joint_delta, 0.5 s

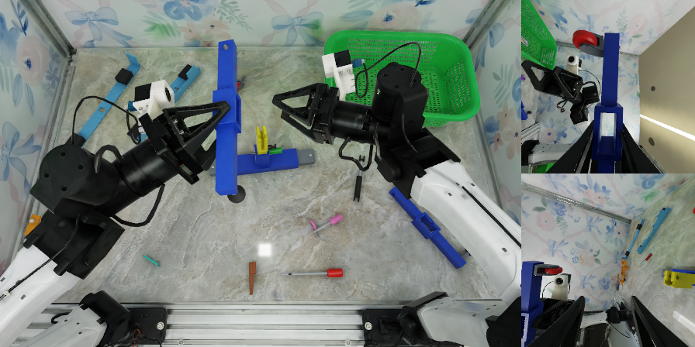R joints 22 82 63 5 -46 64, 343 -35 319, 34 92 -18, 18 -25 -95, 62. L joints -34 56 52 16 23 -100, 251 54 440, 52 -83 19, -1 22 98, 30. Camera -2 0 844, 39 1 -92, 0 -100 -1

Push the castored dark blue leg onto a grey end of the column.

R488507573269566599510 L500500500500500500470
